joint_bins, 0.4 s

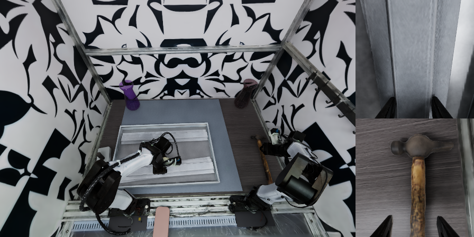R joints -41 84 48 -36 -20 -31, 267 -463 64, 44 5 -89, -10 -99 -10, 52. L joints -36 84 45 -44 6 51, 182 143 31, 0 -16 -99, -100 -4 1, 42. Camera -101 72 880, 60 -2 -80, -3 -100 0

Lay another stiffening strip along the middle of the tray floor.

128 128 128 128 128 128 147 128 128 128 128 128 128 83
